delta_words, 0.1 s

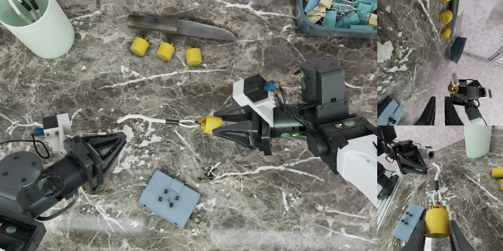R 71 645 106, -95 30 -1, 12 38 92, 31. L -109 655 77, 71 39 59, 13 -89 44, 14. Camera 768, 2 99 16, 100 -2 0

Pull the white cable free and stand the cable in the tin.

R right 0 close 31 L right 3 up 18 away 5 tipaway 4 cw 1 tipright 3 open 1
